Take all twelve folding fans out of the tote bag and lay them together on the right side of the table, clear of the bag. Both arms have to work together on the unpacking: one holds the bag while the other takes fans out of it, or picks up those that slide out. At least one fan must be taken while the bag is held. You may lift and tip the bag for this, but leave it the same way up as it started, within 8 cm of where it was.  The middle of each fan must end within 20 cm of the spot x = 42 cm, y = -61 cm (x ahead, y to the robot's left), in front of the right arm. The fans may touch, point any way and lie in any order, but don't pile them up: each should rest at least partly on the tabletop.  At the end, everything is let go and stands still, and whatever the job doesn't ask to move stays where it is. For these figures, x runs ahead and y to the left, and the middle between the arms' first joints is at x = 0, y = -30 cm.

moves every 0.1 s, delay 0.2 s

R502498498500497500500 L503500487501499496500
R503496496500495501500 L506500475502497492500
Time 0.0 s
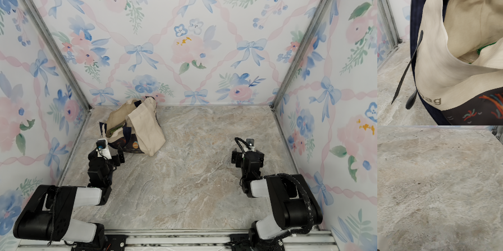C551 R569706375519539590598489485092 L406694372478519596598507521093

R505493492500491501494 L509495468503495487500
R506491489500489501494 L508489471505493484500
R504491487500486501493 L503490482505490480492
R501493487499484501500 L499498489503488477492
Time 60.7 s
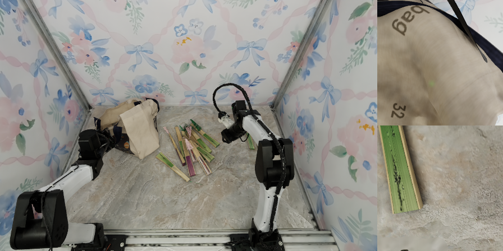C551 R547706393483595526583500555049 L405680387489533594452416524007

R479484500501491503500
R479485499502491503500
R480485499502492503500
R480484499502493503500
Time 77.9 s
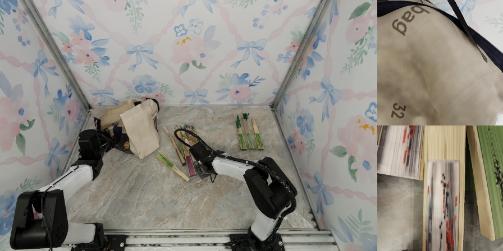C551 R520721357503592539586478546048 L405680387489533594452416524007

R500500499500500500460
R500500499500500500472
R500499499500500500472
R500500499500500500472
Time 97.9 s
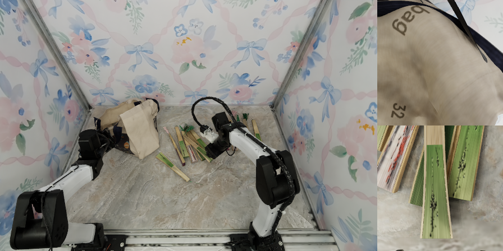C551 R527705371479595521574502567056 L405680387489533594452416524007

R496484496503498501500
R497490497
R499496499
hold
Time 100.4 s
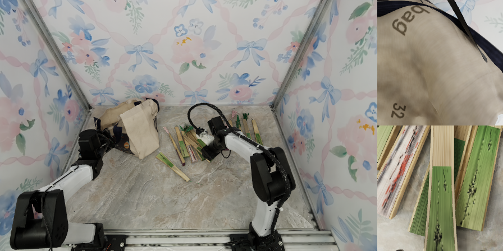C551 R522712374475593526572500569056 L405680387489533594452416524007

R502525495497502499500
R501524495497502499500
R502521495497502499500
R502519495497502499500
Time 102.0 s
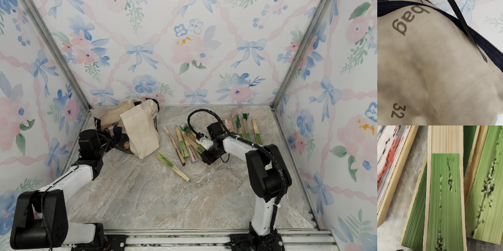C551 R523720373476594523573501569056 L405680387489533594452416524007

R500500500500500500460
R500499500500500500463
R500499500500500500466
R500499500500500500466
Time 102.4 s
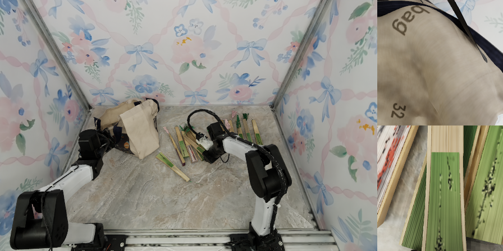C551 R523720373477594523573501569034 L405680387489533594452416524007

R500499500500500500466
R502479502
R503458504
R507456510501508500490
R510461515503515501490
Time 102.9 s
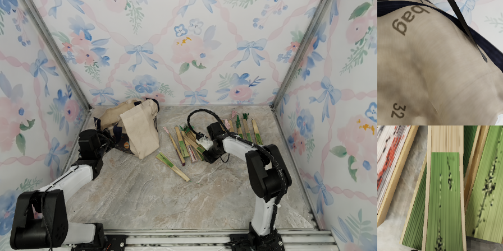C551 R523719372477595522573501569034 L405680387489533594452416524007

R515475516503522501490
R520485518503527501490
R522488524504529501490
R521488529506530502490
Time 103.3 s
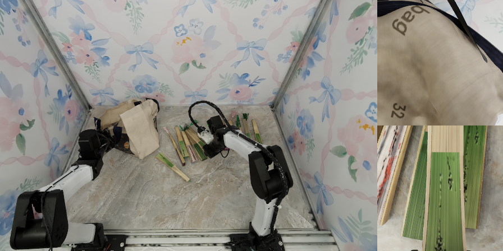C551 R524712376480595525580501559034 L405680387489533594452416524007

R519490531507531502490
R518494531507531502490
R516498528506531501490
R515499526506531501490
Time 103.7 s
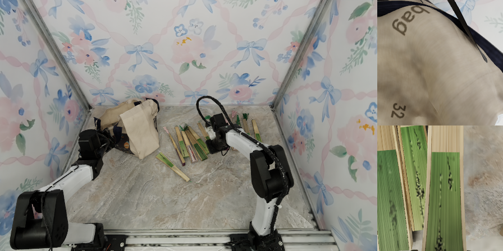C551 R529711381487594531594501535034 L405680387489533594452416524007

R515503527507525501490
R515506527506518501490
R514508526506512500490
R512503522506508500490
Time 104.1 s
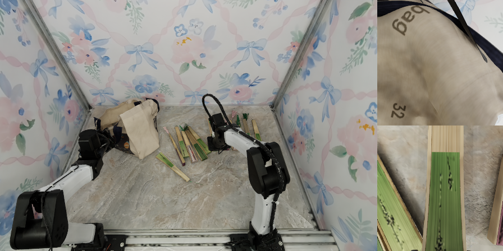C551 R533715385496594535599501510034 L405680387489533594452416524007

R508501519506505500490
R505500516506503500490
R505503513505503500490
R505506511503503500490
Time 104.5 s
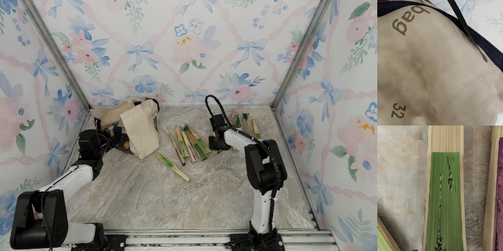C551 R535718388498593536600501504034 L405680387489533594452416524007

R506508508503502499490
R507510507502502499490
R507510506502502499490
R507507507502502499490
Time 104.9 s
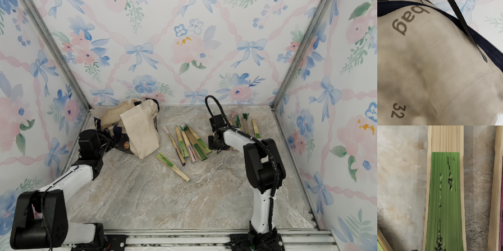C551 R534720390497593538600502503034 L405680387489533594452416524007

R507504506502502499490
R507501506502502499490
R507501506502502499490
R507501505
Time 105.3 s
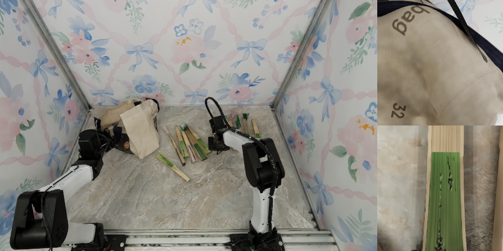C551 R535722390497593538600502503034 L405680387489533594452416524007

R507501505
R506501504
R504501503
hold
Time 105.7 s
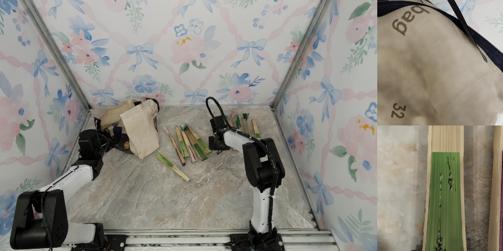C551 R536722391498592539600501502034 L405680387489533594452416524007

hold
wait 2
R499499500500500500514
R499499500500500500512
R499488500500500500511
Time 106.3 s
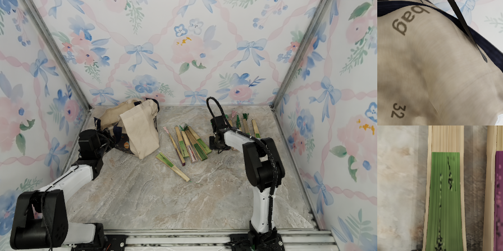C551 R536722392499592539600501501034 L405680387489533594452416524007

R499476500
R494459495500498500500
R488441492501496500500
R484443488500489500511
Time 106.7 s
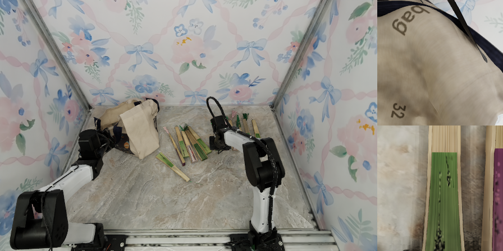C551 R537722391499593538600500501046 L405680387489533594452416524007

R480451484500481500511
R476467478497475500515
R474478473495473500510
R477481478496478501505
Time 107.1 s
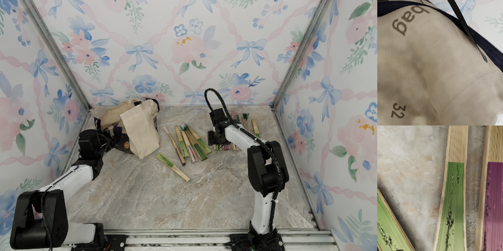C551 R534709390497592539600499509058 L405680387489533594452416524007

R477478481498480502510
R479476484500482502510
R479475485500483502505
R480476487501485503500
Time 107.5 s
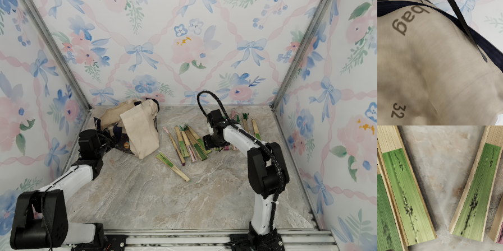C551 R529709384492594532596499527072 L405680387489533594452416524007

R482477488501486503500
R486478492501490503500
R487478492501490503505
R486478491501490503505
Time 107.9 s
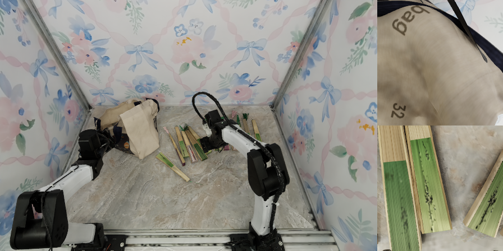C551 R526708381489595529593499538075 L405680387489533594452416524007

R484478490501489503500
R484477491501490503500
R486477493502492504500
R489477495502494504500
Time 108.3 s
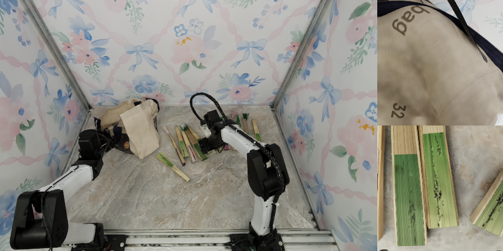C551 R524708379488596527590499543080 L405680387489533594452416524007

R491479496502495504500
R491479496502495503500
R492479496503496503500
R492479497503496503500
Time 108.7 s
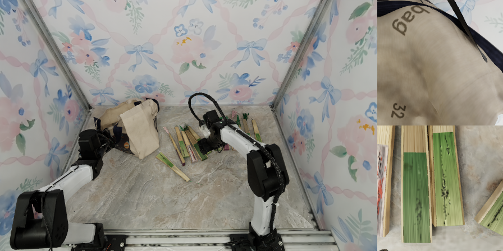C551 R523707379487596526589499546080 L405680387489533594452416524007

R492482497502497503500
R494488499501498503500
R497497498
R500503497
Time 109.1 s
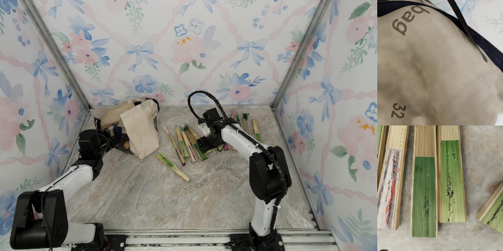C551 R521702378484594529588500548080 L405680387489533594452416524007

R501503498
R501503499
R502503499
R501503499
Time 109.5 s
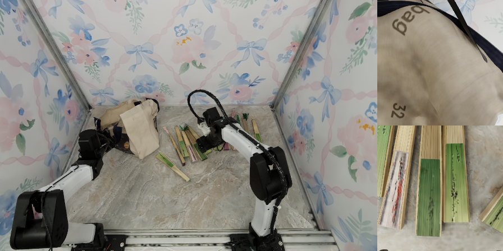C551 R521701378483594528587501549080 L405680387489533594452416524007

R501503499
R501503499
R501503499
R501502500
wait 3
R497514507
R494527513
R492536517
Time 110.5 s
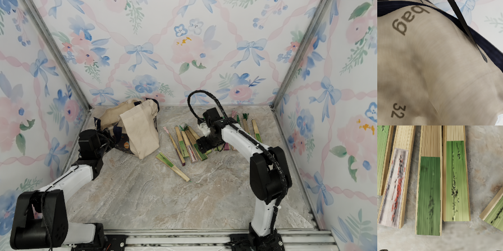C551 R521702378483595528587501549080 L405680387489533594452416524007

R493542515
R495539511
R496532508
R496523508
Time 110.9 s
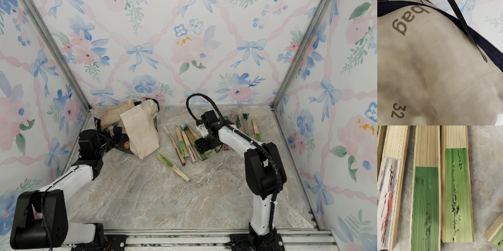C551 R520710381483595527587502549080 L405680387489533594452416524007

R496521506
R497521505
R498522503
R498522502
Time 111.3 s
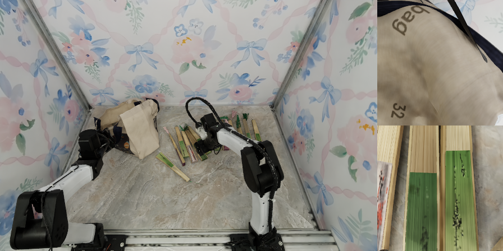C551 R519715382482594529587501549080 L405680387489533594452416524007

R499521501
R499521501
R499521501
R499518501
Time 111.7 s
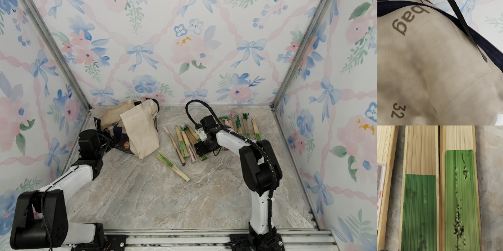C551 R519718383482594529587501549080 L405680387489533594452416524007

R499515501
R499512501
R499512500
R499512500
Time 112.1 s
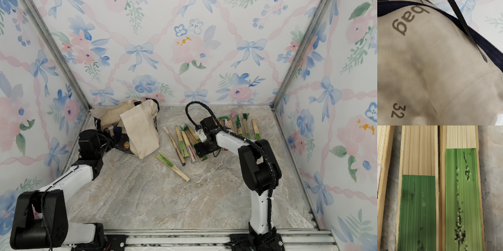C551 R519720383482594529587501549080 L405680387489533594452416524007

R499511500
R499507499
hold
hold
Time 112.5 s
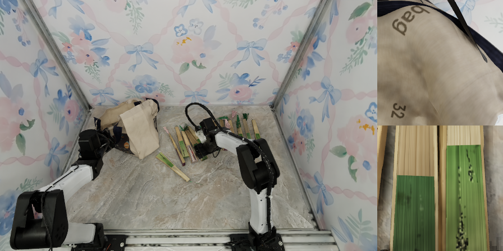C551 R519722383483595528587502549080 L405680387489533594452416524007

hold
hold
hold
R501500500500500499460
R501500500500500499460
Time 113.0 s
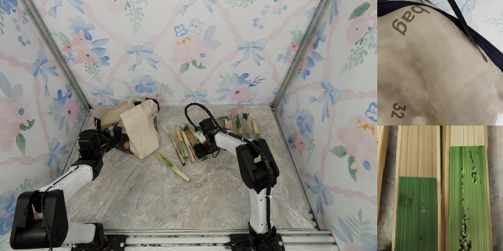C551 R518723383483594528587502549080 L405680387489533594452416524007

R501502499500500499460
R502504497499500499460
R502504497499500499460
R502504497499500499460
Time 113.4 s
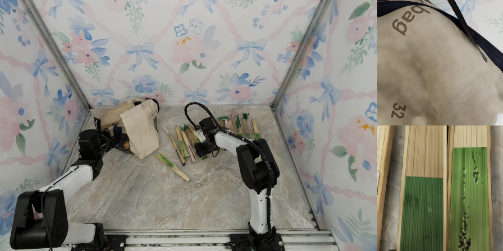C551 R518721384482594529587502549067 L405680387489533594452416524007

R502504497
R502504497
R502504497
R502504497
R502504497
R502504497
R502504497
R502504497
R502504497
R503483496
R504462496
R515458488499502499490
R525455483501505500490
R530457481503506501490
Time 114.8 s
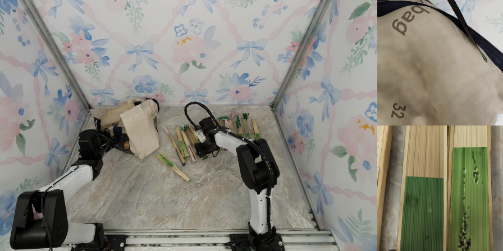C551 R518721382483595527587502549067 L405680387489533594452416524007

R536464482505508502490
R537472483505509502490
R536478482505509502490
R535478485507509502490
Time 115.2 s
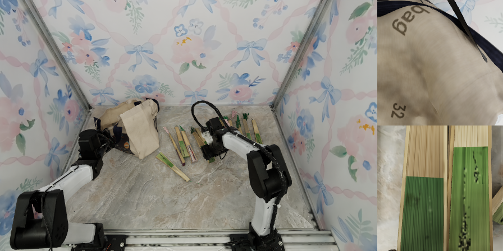C551 R528715373486596524589501545067 L405680387489533594452416524007

R534476487508509503490
R534475490510509503490
R534476490510509503490
R533478489510508503490
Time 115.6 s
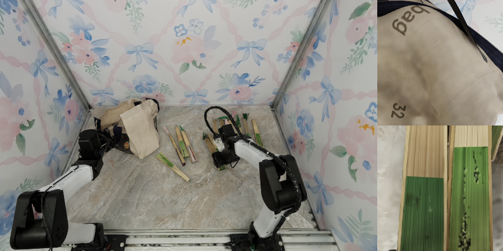C551 R540715363490597523593501536067 L405680387489533594452416524007

R533479489509507502490
R533480489509506502490
R533481488509506501490
R532482487508505502490
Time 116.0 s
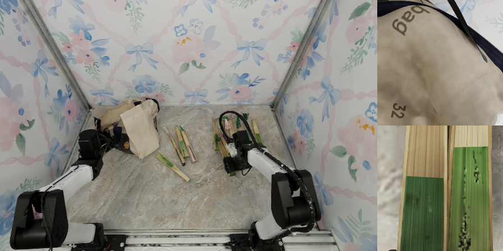C551 R553714356493597525597501525067 L405680387489533594452416524007

R532482486508505502490
R532483485507505502490
R531485482507504502490
R531486481506504501490
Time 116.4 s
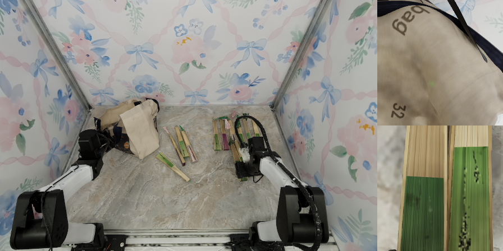C551 R565714349496596528599500515067 L405680387489533594452416524007

R531487481506504501490
R531487482506503501490
R527494484506502501490
R522499487506500501490
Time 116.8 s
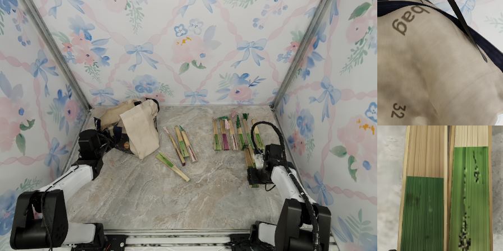C551 R577714341499596529600500504067 L405680387489533594452416524007

R516502491506498501490
R514499498508498500490
R512495505509497499490
R508495510509497499490
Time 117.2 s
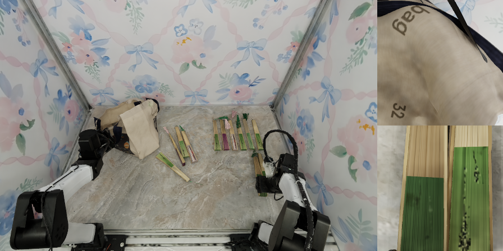C551 R585718333499597526600502498067 L405680387489533594452416524007

R505496511508497499490
R503498511508497499490
R502498510507498499490
R502499509506498500490
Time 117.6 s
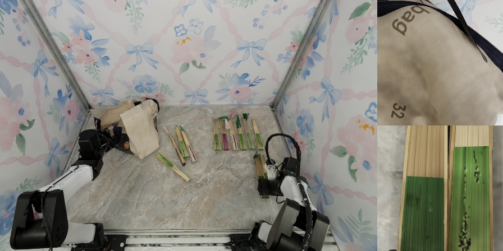C551 R587720332499596528600501499067 L405680387489533594452416524007

R502500508505498500490
R501501507505498500490
R501501507505498500490
R501501507505498500490
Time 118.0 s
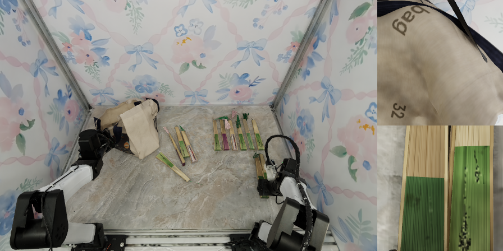C551 R587721333499595530600501499066 L405680387489533594452416524007

R501501506504498500490
R501501506504499500490
R501501505504499500490
R501501505504499500490
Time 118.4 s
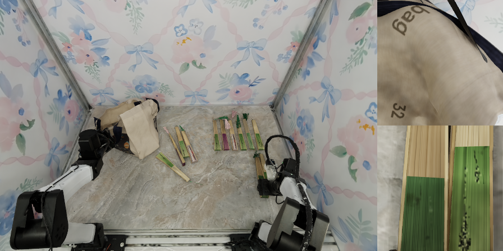C551 R587721333500595531600500500066 L405680387489533594452416524007

R501501505503499501490
R500501504503499501490
R500500504503499501490
R500500504503499500490
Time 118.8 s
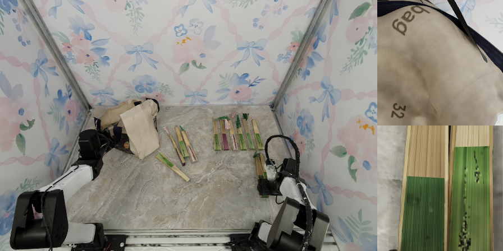C551 R587721334500595531600500500066 L405680387489533594452416524007

R500501504503499501490
R500500504503499501490
R501500504503499501490
R500500504503499501490
R500501504503499501490
R500501503503499500490
R500500503503499500490
R500500503503499500490
R500500503503499500514
R500500503503499500512
R500481503503499500511
R501456507504499500500
